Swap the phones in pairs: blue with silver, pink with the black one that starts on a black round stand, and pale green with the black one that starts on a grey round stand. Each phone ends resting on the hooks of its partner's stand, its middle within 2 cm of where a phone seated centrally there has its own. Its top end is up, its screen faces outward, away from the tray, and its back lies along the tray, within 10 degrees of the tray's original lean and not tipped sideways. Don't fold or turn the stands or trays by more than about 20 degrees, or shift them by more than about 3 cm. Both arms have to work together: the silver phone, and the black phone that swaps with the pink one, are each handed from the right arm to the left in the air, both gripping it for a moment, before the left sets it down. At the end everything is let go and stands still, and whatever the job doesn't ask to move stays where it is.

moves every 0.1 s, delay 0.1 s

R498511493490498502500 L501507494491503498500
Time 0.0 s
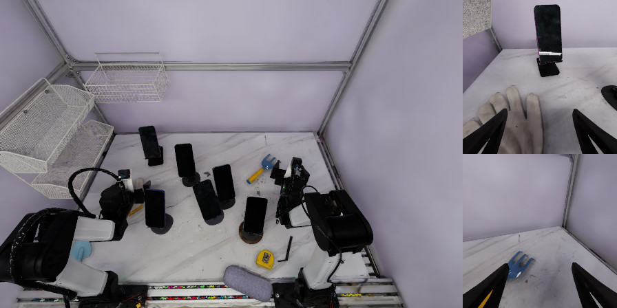C551 R566668370525509596597502475093 L406683357493537593600505505093

R495523487479495503500 L503515488481505496500
R494514481476495505500 L502500489480506494500
R492504478478495506500 L499482493483506494500
R492499476478497507500 L498472492484505494500
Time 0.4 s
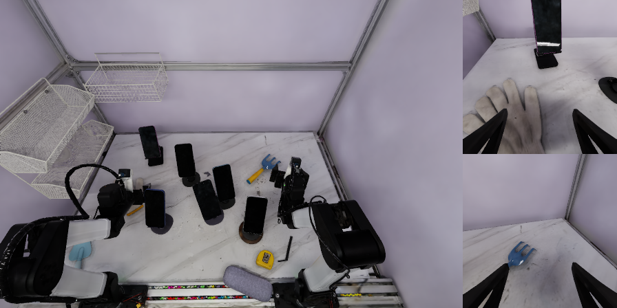C551 R565670367520523595598500479093 L406683355498549587600502502093

R491498477478498506500 L500472487482505493500
R489495478478499506500 L503472480480503493500
R486494476477499506500 L504471475479501493500
R483493472476500506500 L510467468479498494500
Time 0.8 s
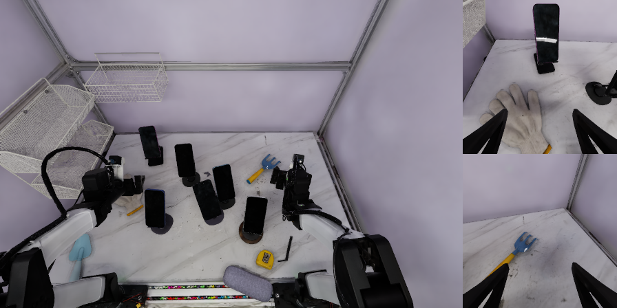C551 R563665360517540590598502481093 L405670354502558582600497499093

R483492469476500505500 L515463463479496495500
R482490465475501505500 L527463456481495498500
R483489462474501504500 L539464450483495500500
R481487457473501504500 L547476445485497503500
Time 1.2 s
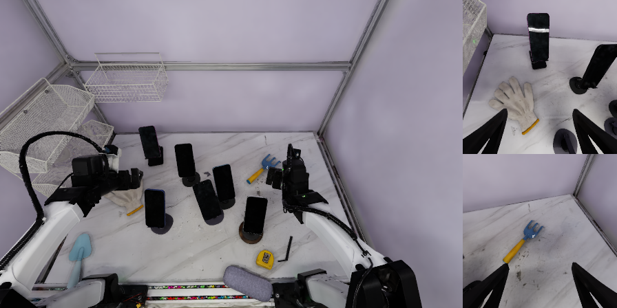C551 R555660354511558580598504483093 L412654347505568573600493499093

R481486453472501504500 L546485443487498505500
R479486447470502504500 L538498450489499506500
R478486443468502504500 L530503458491498507500
R475488439466501504500 L518503472494497506500
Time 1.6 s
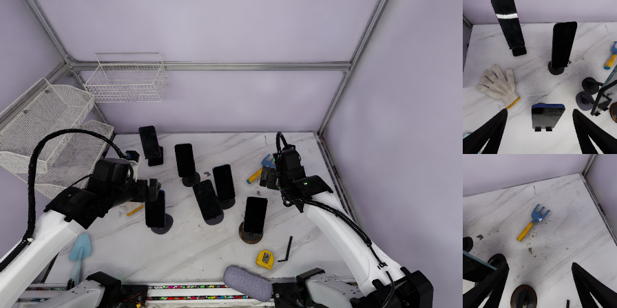C551 R547651344506575565599506484093 L433650332509576564599497490093

R474490436464501503500 L510499482497497504500
R472491437464500502500 L501496492500496503500
R471490441466500502500 L496495498501496502500
R476495449471500500500 L494494500501496501500
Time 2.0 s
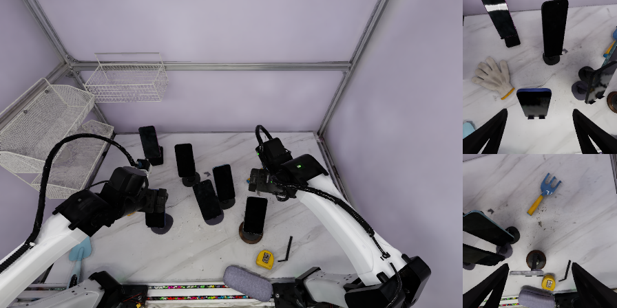C551 R535645330500591541599506487093 L439652325507579561599500489093

R481498455475500498500 L495494501501497501500
R489501466481500497500 L496494500
R493501476486500497500 L496493501
R499500484491500497500 L497494501
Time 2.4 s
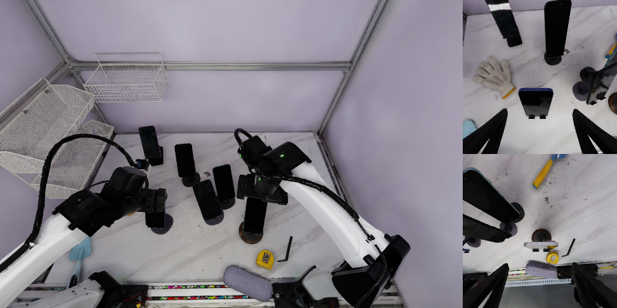C551 R527644320499598520599504488093 L438651325505579561600500491093

R502499489495500498500 L498496501
R503498492497500498500
R503497494
R503497495
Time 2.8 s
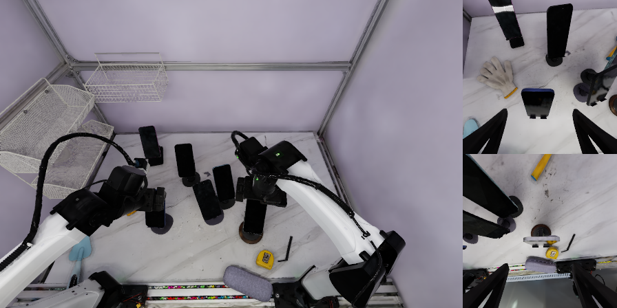C551 R526645318500599516599502489093 L437650326504579561600501492093

R503497495
R502498496
R501499498
hold
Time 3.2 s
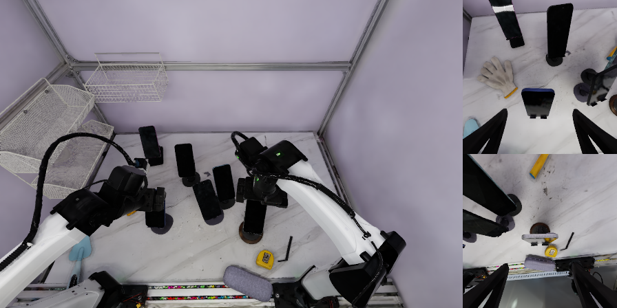C551 R527645317500599515599501488093 L437650326504579561600501492093

hold
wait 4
R498504507501499502500 L502503505502501499500
R496508513502497504500 L503506510503502498500
R496515516502497504500 L502514512503502498500
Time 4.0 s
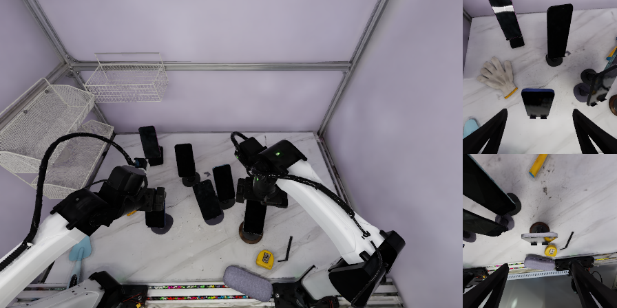C551 R527644317500599515599501489093 L437650326504578562600501492093

R498522516501497503500 L501523511
R498526513500497501500 L501529509
R498527513 L503528509
R498526511 L502528508
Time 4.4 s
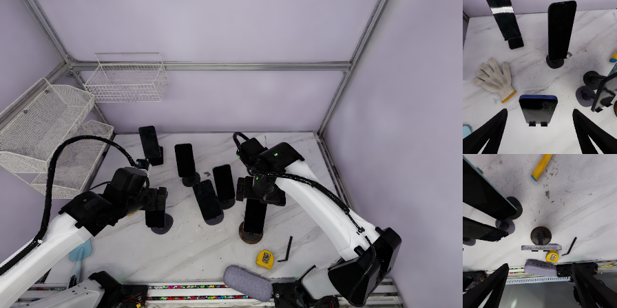C551 R526650321499599515599503490093 L437655329504578563600501492093

R500526510500499501500 L502528507500501500500
R501522507499500501500 L501524505
R501518505498500501500 L500521503499501500500
R501513503 L499514501
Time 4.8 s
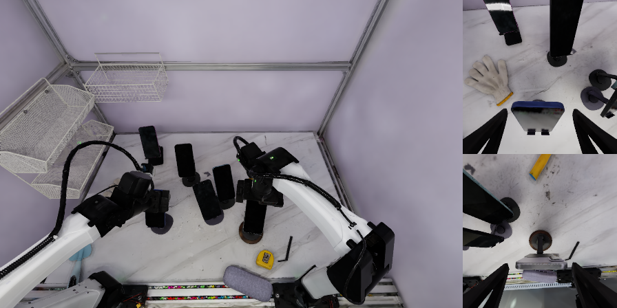C551 R527656323499599515599502490093 L437663330504578562600501492093

R500509501 L499510501
R500507500 L500508500
R500506500 L500508499
R501506499 L500509498
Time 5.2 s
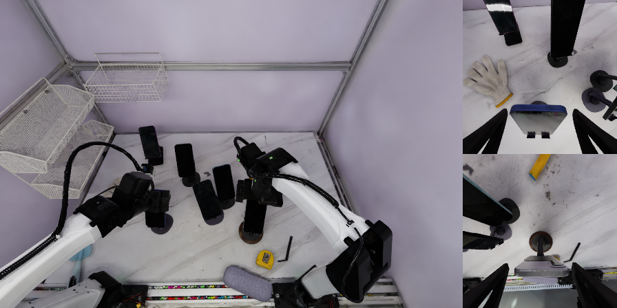C551 R527657324499599514599502489093 L437663331504578563600501493093

R501506499 L500509498
R501505499 L500508498
R500503500 L500504499
hold
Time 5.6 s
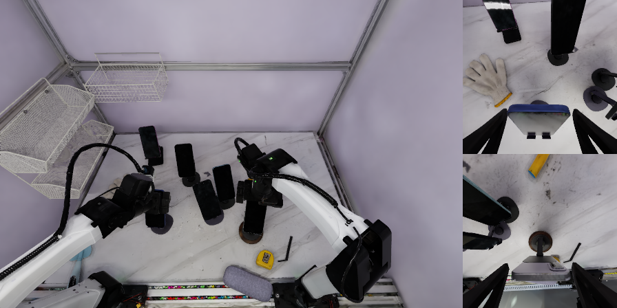C551 R527659323499599513599503490093 L437665330505578562600501492093

hold
hold
hold
hold
R501500500500500499464 L500500500500500501465
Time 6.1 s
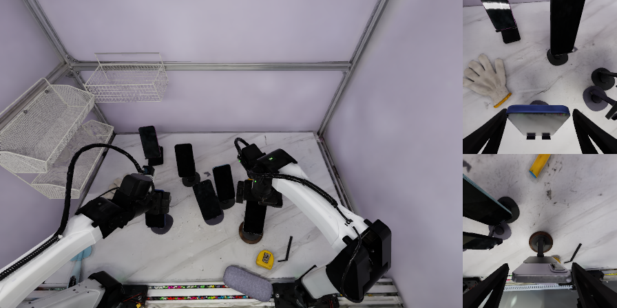C551 R527659324498599513599503490093 L437666330505578562600501491093

R501500500500500499464 L500500500500500501465
R501500500500500499482 L500500500500500501482
R500500500500500500487 L500500500500500500487
R500500500500500500487 L500500500500500500487
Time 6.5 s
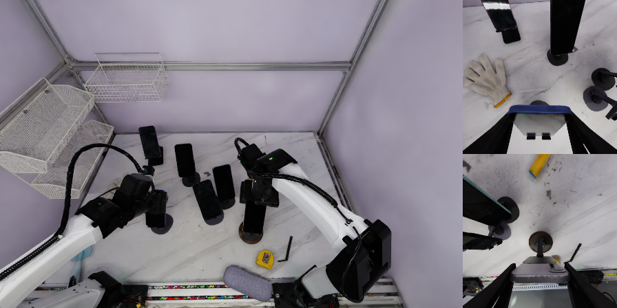C551 R527659324498599513600503490071 L437666330505578562600501491071

R500500500500500500487 L500500500500500500487
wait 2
R502497499499499499490 L500498500499500501490
R503495498 L499497500498501501490
R505491498497499498490 L499494501497501502490
R506486498497499497490 L498491501496501502490
R504476500497500499490 L495481502496498502490
R501466502499501501490 L493471502497495501490
R496456503503501507490 L501460500500492499490
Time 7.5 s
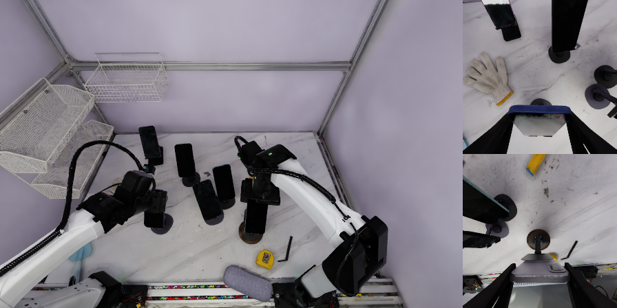C551 R528656324501600510600500491071 L436664331503581558600503491071

R492452501506501512490 L508455497502489497490
R500450498509503516490 L532463490501491498490
R509446497512505519490 L554472485500494499490
R515439511517506519490 L568481483499496500490
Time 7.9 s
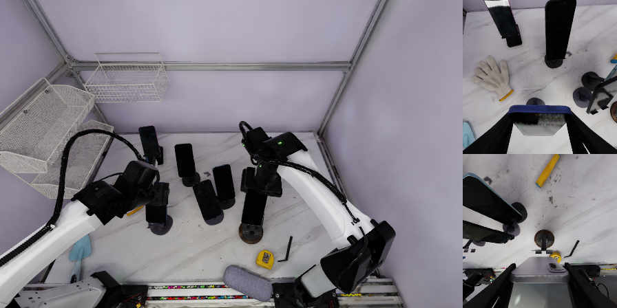C551 R527645326492598515599510488071 L444653330502581559600501494071

R513434526521506518490 L569486484501495500490
R508439544523505516490 L566486488503494500490
R506448554524505514490 L566485491505494499490
R509460558523505512490 L566485494505494499490
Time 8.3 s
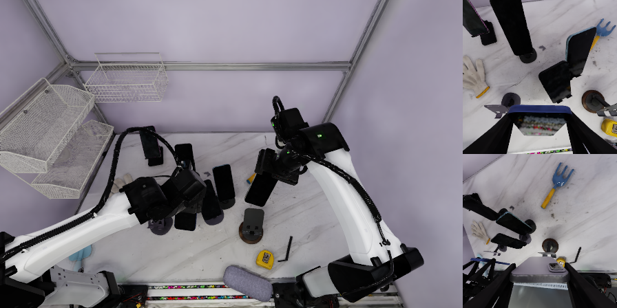C551 R534628334480592534594528481071 L472651323505583556599502488071

R512465559524506511490 L566486495506495500490
R513467551522505510490 L565488497506495500490
R511466544521504509490 L564489497506496501490
R505469535518502507490 L561493500507496500490
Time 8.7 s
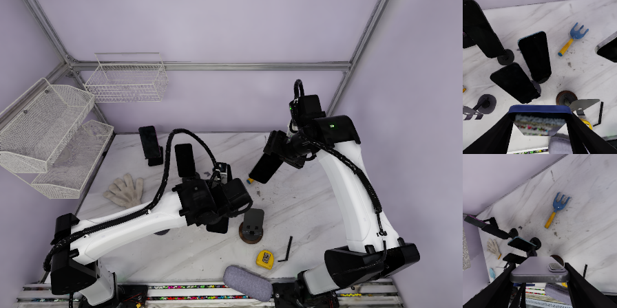C551 R541623348478585548590537476071 L498650321506581558599501487071

R501471529515501505490 L558495502508497501490
R497473521513499504490 L546501505508497501490
R495474515512499504490 L538505508509497502490
R495476511511498503490 L521506508507496503490
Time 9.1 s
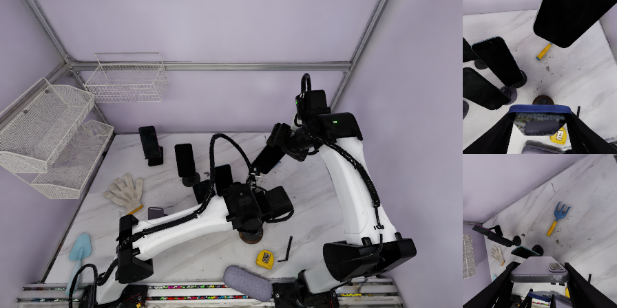C551 R543622354477582553588540476071 L520651321509578562599499486071

R495477510511499503490 L513503508507496502490
R496477509510499503490 L501498506505496502490
R496477509510499503490 L495493504505497502490
R496479508509499503490 L494491502504498501490
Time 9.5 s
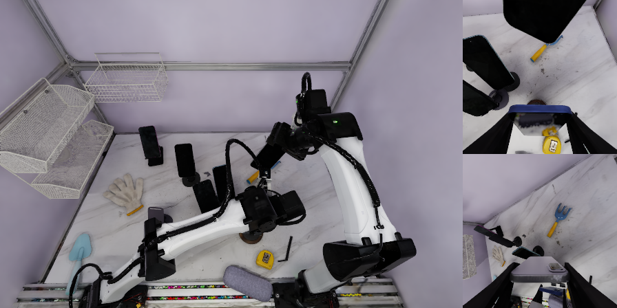C551 R543621355477580555588541477071 L528656323508576564599501488071

R497485506507499502490 L495491502504498501490
R498491503504499501490 L495492502504498501490
R499495500 L495491502504498501490
R500497498 L496492501503498500490
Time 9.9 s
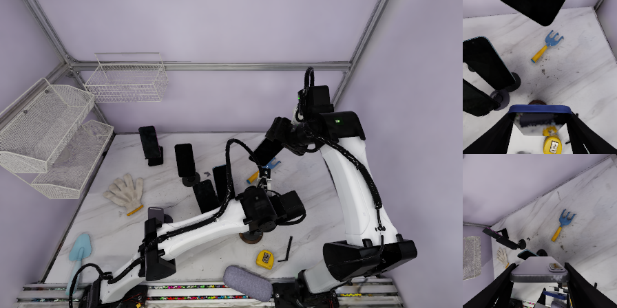C551 R542617357474576560587545480071 L527656323507576565599501488071

R500498498 L497493501
R501499498 L499494501
R501499498 L499495500
R501499498 L500496500
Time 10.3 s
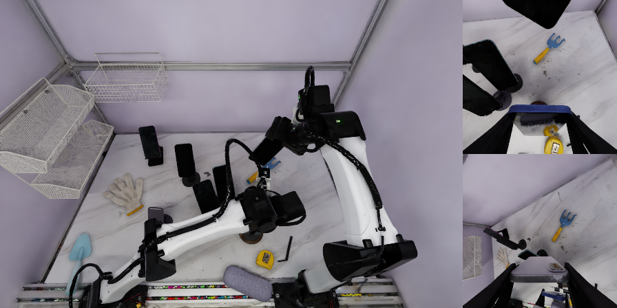C551 R542616357474576560587545481071 L526654323505574567599502490071

hold
hold
hold
hold
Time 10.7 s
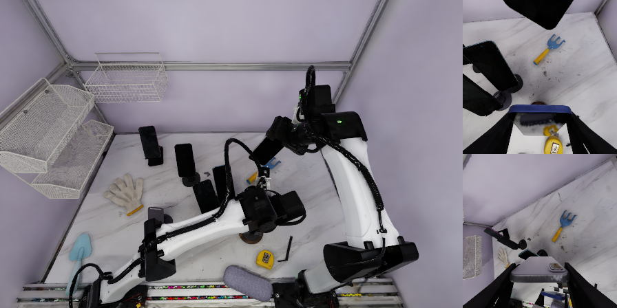C551 R542616357474575561587545482071 L526654323505574567599502490071

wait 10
L502501502501500499490
L503503503501499497490
L502507504
L500510504
L499509504
L500507504501499497490
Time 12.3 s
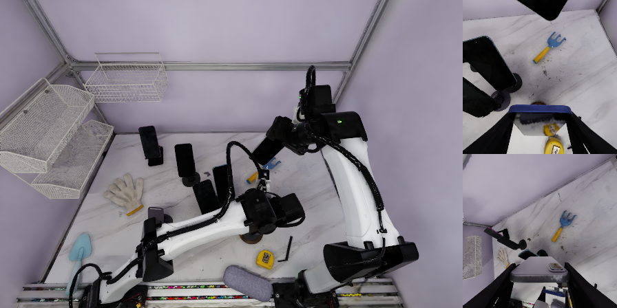C551 R542616357474575561587545482071 L526658323505574567599503490071

L500506501501499497490
L501507498
L498508497501500499490
L497507497501500500490
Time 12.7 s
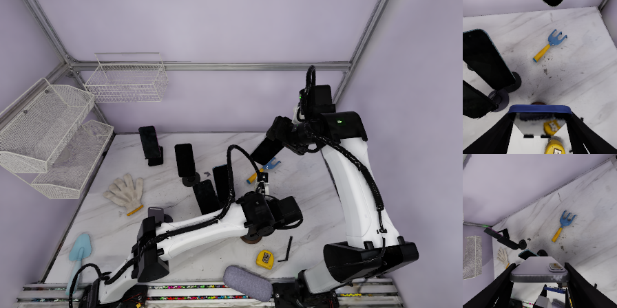C551 R542616357474575561587545482071 L526661323505574567599502490071

L498503498
hold
hold
L498501500
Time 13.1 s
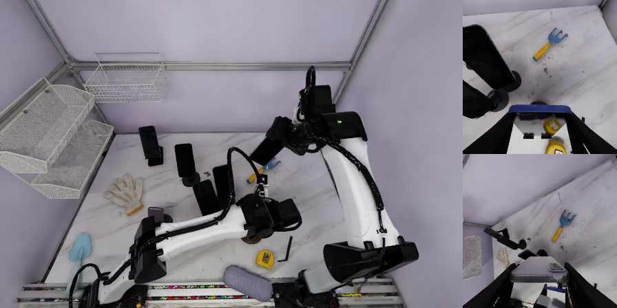C551 R542616357474575560587545481071 L526662323505574567599502490071

L498501500
L498501500
hold
hold
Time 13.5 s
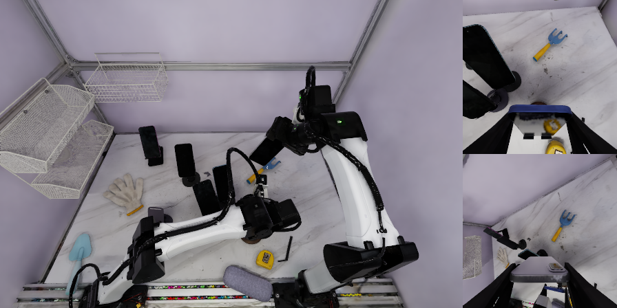C551 R542616357474575560587545481071 L526662323506573568600502490071

hold
hold
L499501499499500501522
L499501500499500501522
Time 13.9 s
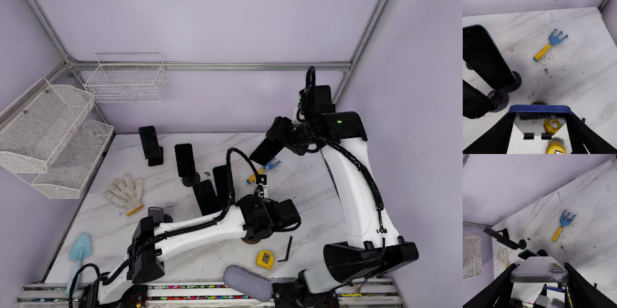C551 R542616357474575560587545481071 L525662323505573568600502490071

L499501499499500501516
hold
L500500500
hold
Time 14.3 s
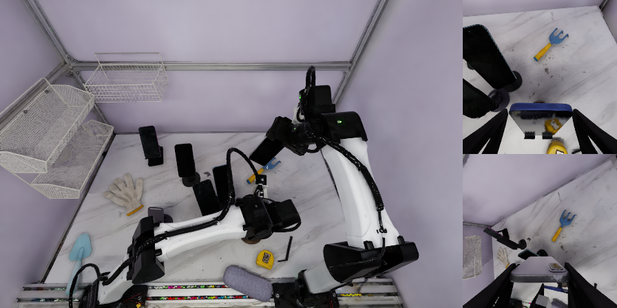C551 R542616357474575560587545481071 L525662323505573568599503490092

L496494496499499502500
L489490491498499506500
L498478490500501502500
L507471490503502497500
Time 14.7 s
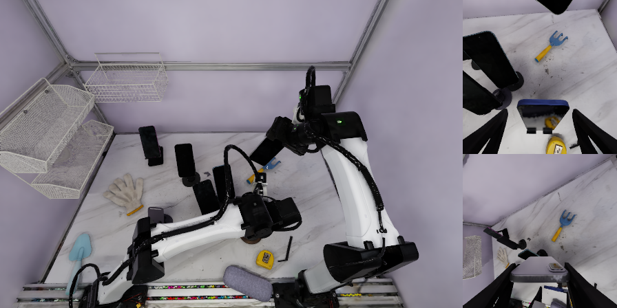C551 R542616357474575560587545481071 L524657321505573568600502491092

R493501499500503502490 L497484489504504500500
R486503497500505504490 L482499488504505506500
R469509488498504506490 L466509487506506510500
R453509480499502507490 L463503489509506507500
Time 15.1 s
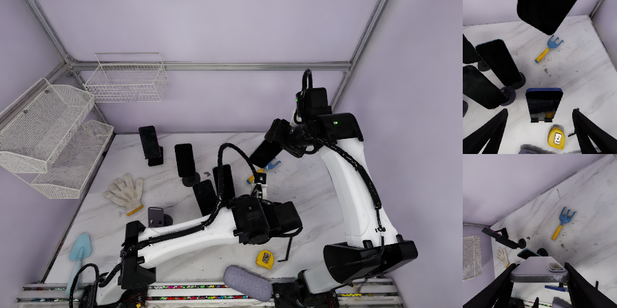C551 R541618356474577559587545479071 L523651317508572569599502487092

R443510473498500507490 L457501490513506506500
R440511471498500508490 L454501490515506507500
R442513470497501507490 L445507487517505511500
R444517470495502506490 L438510483518505514500
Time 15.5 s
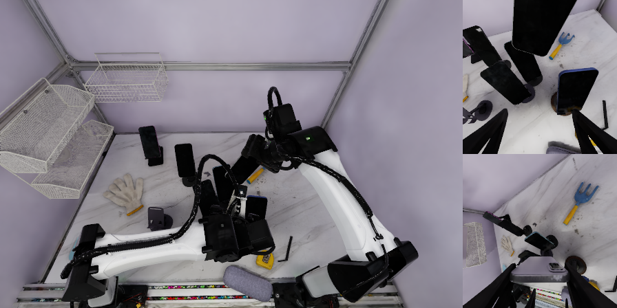C551 R520627344466580549585548480071 L503652311504565576597516481092

R445519468495502505490 L438514481518505516500
R445521467494502505490 L440515481517505517500
R449523465493501503490 L450513486515505515500
R453523465492500502490 L457513489513504513500
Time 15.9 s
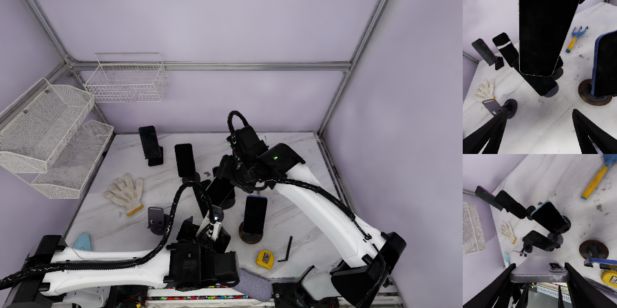C551 R501636330461584539585549481071 L483656303501553585591534478092

R461521472493500500490 L468510493509503509500
R468521478493500499490 L476508495507502507500
R478514487495501499490 L485506499504501505500
R484508492 L490505501503500504500
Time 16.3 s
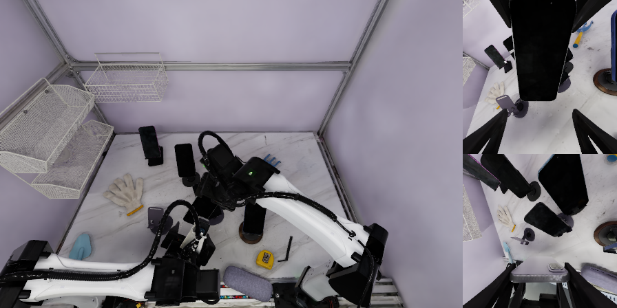C551 R488642319459587528586547480071 L474658300501546589588542477092

R491503498 L494505501502500504500
R494501500 L495506501502500504500
R496500503 L495506501502500504500
R497500504 L495506501501500504500
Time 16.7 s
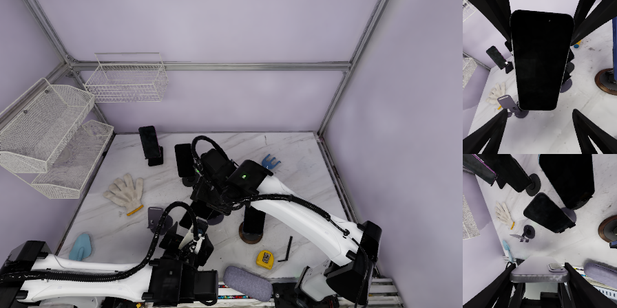C551 R486643317459587526586547479071 L473658300501545589588543477092

R497501503 L496505501501500503500
R497500503 L498503500
R497500503 L499503500
R498500503
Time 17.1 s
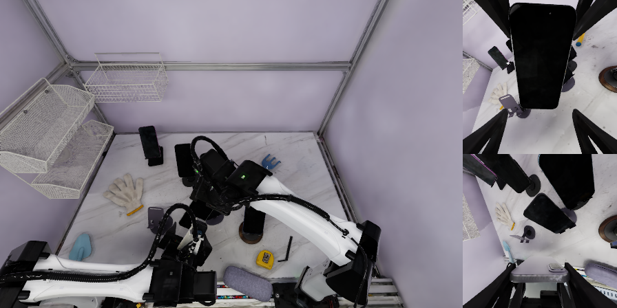C551 R486644317460587527586547478071 L472659300500544590587545478092

R499499502
R499497502
R499497501
R499497500
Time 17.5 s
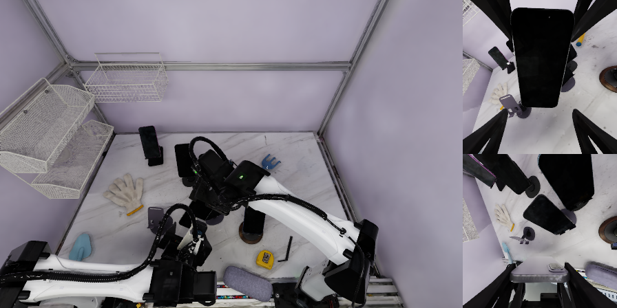C551 R485644318460587528586546478071 L471659300500544590586545478092

R499497500
R499497500
R500498500
hold
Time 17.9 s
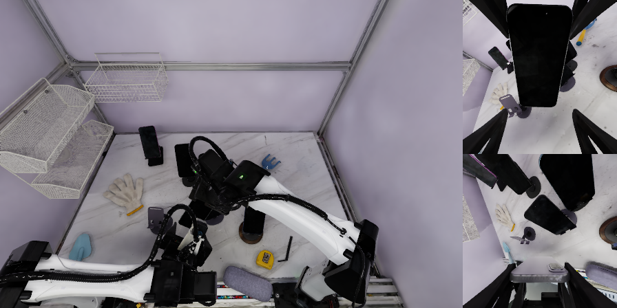C551 R485644318460587528586547478071 L472660300499544590586546478092

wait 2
L502501504
L504501507499502500500
L503503511
L502502514
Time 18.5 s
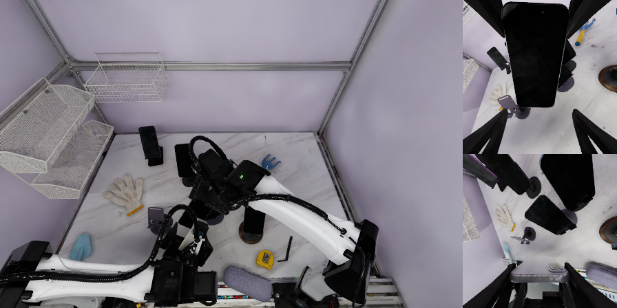C551 R485644318460587529586547478071 L472661301500544590586546477092

L502501514
L503500513
L503501513
L502501513
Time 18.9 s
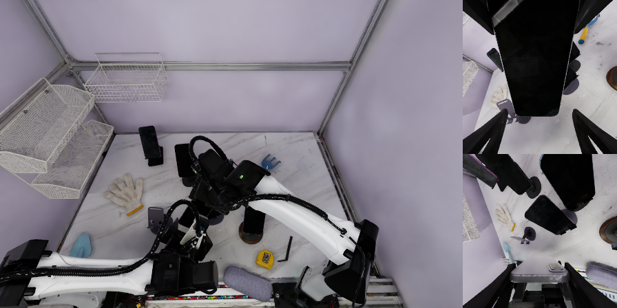C551 R485644318460587529586547478071 L471663305499544590584549477092

L501501512499500498500
L499502510
L500500507
L501499504498500498500
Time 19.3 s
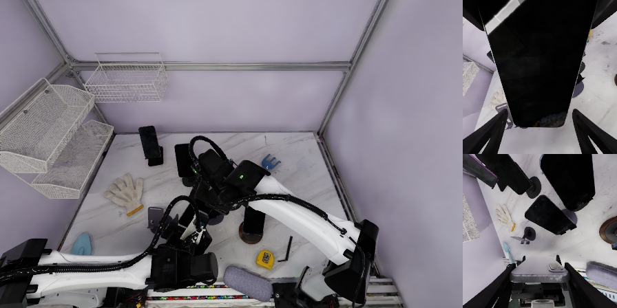C551 R485644318460587529586547478071 L470664308498543590584550478092

L503496502498500497500
L504496501498500496500
L504496501498501497500
L503496501498500497500
L503496501498500496500
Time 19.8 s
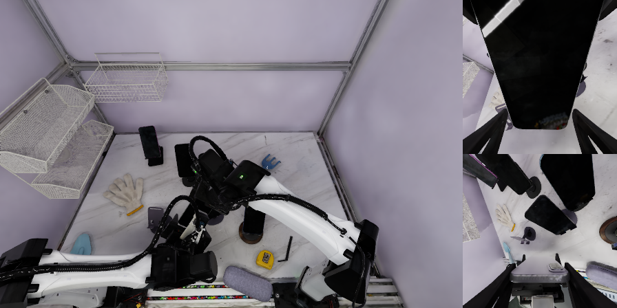C551 R485644318460587529586547478071 L470665309497543590584550478092

L503495501499500497500
L503495501
L503496501
hold
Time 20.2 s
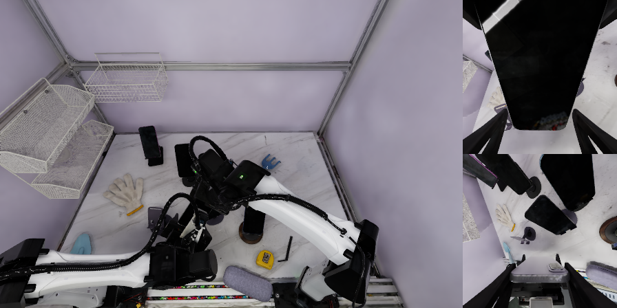C551 R485644318460587529586547478071 L470664309498545590585548478092

hold
hold
hold
L500500500500500499466
L500500500500500499466
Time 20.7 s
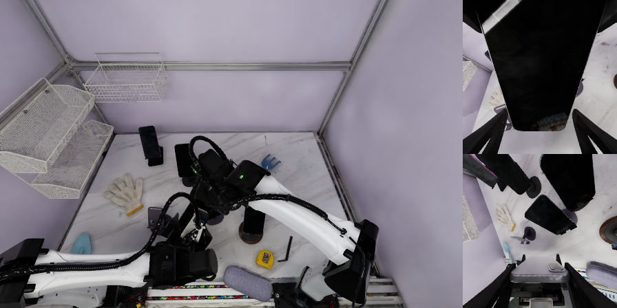C551 R485644318460587528586547478071 L471664309499545589585548478092

L500500500500500500482
L500500500500500500487
L500500500500500500487
L500500500500500500487
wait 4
R500500500500499499522
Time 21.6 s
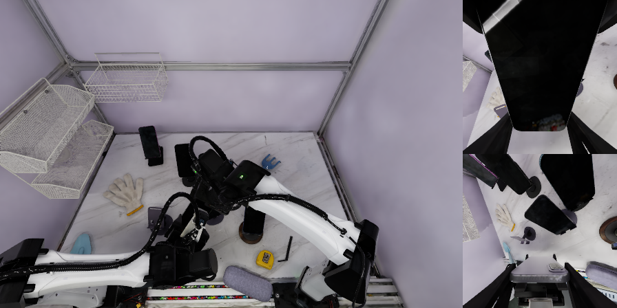C551 R485644318460587528586547478071 L471664309499545589585547477071

R500500500500499499522
R500500500500499499516
hold
hold
